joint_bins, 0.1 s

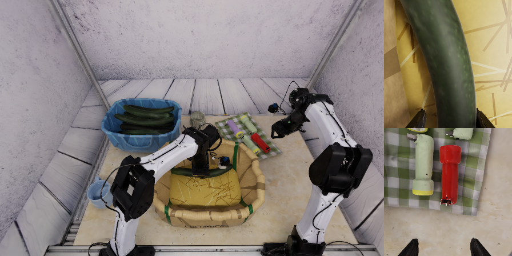R joints -8 117 116 -77 -10 -33, 437 -346 175, 23 11 -97, 42 -91 -1, 48. L joints -43 117 100 -68 6 49, 292 11 107, 1 -15 -99, -100 4 -1, 45. Camera -70 61 803, 66 -1 -75, -3 -100 -1

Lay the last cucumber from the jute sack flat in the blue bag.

128 128 128 128 128 128 139 128 128 128 128 128 128 128
